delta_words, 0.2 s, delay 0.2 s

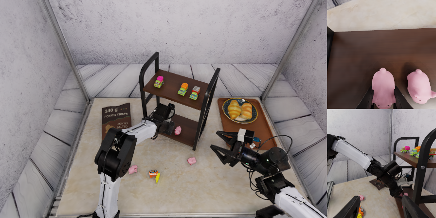R 196 589 379, -87 -15 48, 48 2 88, 61. L 23 816 619, 29 77 58, 89 0 -45, 22. Camera 893, 0 74 67, 100 0 0

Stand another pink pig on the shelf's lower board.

R right 0 open 1 L left 5 down 13 near 5 tipnear 2 ccw 1 close 4
